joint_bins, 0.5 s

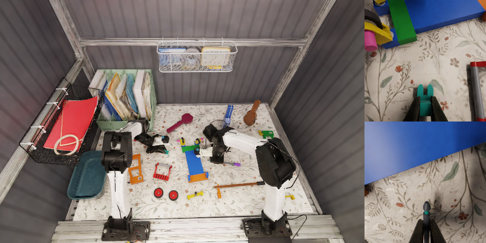R joints 30 114 79 -54 0 -48, 313 -118 27, 0 1 -100, 98 -18 0, 7. L joints -4 128 89 -58 43 100, 382 161 26, -13 -68 -72, -98 18 0, 12. Camera -107 67 894, 63 -1 -78, -2 -100 0

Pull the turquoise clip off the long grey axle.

128 129 129 129 128 129 0 128 127 125 133 126 125 0
